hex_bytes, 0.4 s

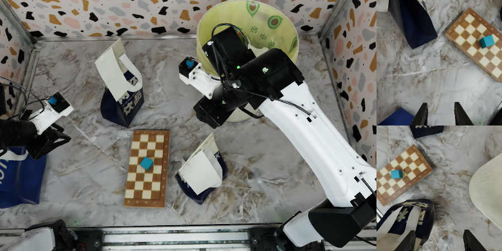R 42 570 307, -32 92 23, 63 2 78, 56. L -322 632 266, 39 86 34, 66 -1 -75, 30. Camera 843, -1 91 42, 100 1 0

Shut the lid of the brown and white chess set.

6DC8F76117DA95982A647800800800800800800AB8
